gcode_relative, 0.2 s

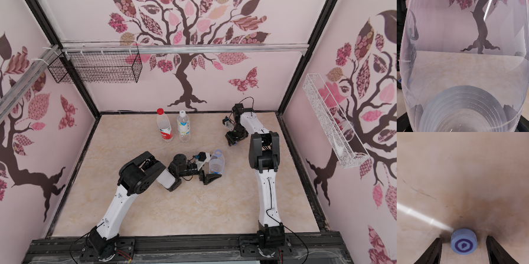R 503 -252 16, 10 6 -99, 51 -86 -1, 58. L 321 -136 65, 13 -99 -3, -99 -13 1, 93. Camera -141 -46 881, 64 -1 -77, -2 -100 -1

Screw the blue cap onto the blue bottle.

T1 G91 G1 X0.0 Y0.0 Z0.0 A0.0 B0.0 C-0.2 S21.9
T2 G91 G1 X0.0 Y0.0 Z0.0 A0.0 B0.0 C0.0 S59.5
